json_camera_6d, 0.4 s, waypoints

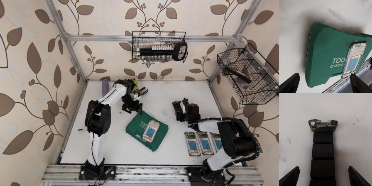R 308 143 985, -8 -14 99, 99 -10 7, 82. L -26 130 907, 37 72 58, 84 1 -55, 85. Camera 899, -1 -63 -77
{"right": {"position": [0.308, 0.143, 0.985], "rotation": [-0.093, -0.985, -0.147, 0.992, -0.104, 0.070], "gripper": 0.082}, "left": {"position": [-0.026, 0.130, 0.907], "rotation": [0.403, -0.691, 0.600, 0.836, 0.012, -0.548], "gripper": 0.085}}

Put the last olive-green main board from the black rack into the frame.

{"right": {"position": [0.298, 0.102, 1.017], "rotation": [-0.063, -0.874, -0.481, 0.988, -0.123, 0.094], "gripper": 0.081}, "left": {"position": [-0.034, 0.119, 0.904], "rotation": [0.458, -0.683, 0.569, 0.738, -0.064, -0.671], "gripper": 0.084}}
